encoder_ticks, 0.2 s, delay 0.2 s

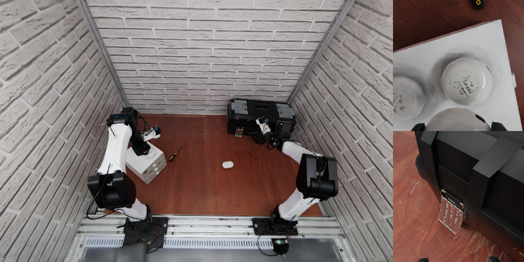R joints -8 98 61 0 -36 -24, 468 -275 139, 71 48 -52, 55 -83 -2, 43. L joints 9 91 93 -85 4 61, 299 336 207, 13 -6 -99, -80 -60 -7, 50. Camera -121 81 877, 63 -1 -78, 0 -100 2
1957,3168,2741,2046,1638,1780,43,2149,3079,3110,1079,2094,2744,50

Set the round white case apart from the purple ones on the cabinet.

1957,3168,2741,2046,1638,1780,44,2284,3040,3142,1032,2128,2909,6
